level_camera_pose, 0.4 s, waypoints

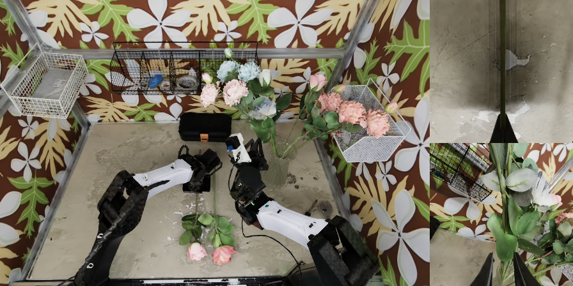R 131 602 479, 32 -9 94, 75 -59 -31, 24. L -68 877 457, -1 98 22, 100 1 -2, 0. Camera 899, 0 78 62, 100 0 0
R533651370532491594575441469024 L483719364499598522600501498000

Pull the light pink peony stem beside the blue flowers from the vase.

R537650377532491594575441469024 L483715363500598520600501498036
